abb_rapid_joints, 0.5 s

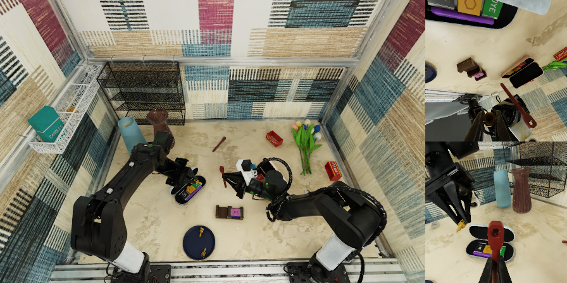R joints 35 97 30 64 -29 7, 303 3 159, 44 90 -6, 88 -44 -17, 7. L joints -14 90 72 -58 39 -79, 288 126 164, 2 -65 -76, 87 -36 34, 13. Camera -108 54 875, 63 0 -77, -1 -100 -1
T_ROB_R: MoveAbsJ [34.8,96.9,29.7,63.9,-29.2,6.9], vmax, fine, tool0;
T_ROB_R: g_MoveTo 7.4;
T_ROB_L: MoveAbsJ [-13.7,89.6,72.1,-58.5,38.7,-78.8], vmax, fine, tool0;
T_ROB_L: g_MoveTo 12.6;

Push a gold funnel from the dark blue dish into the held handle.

T_ROB_R: MoveAbsJ [36.7,101.3,32.6,72.0,-30.2,6.4], vmax, fine, tool0;
T_ROB_R: g_MoveTo 0.0;
T_ROB_L: MoveAbsJ [-12.7,93.5,80.1,-54.4,43.1,-88.5], vmax, fine, tool0;
T_ROB_L: g_MoveTo 0.0;
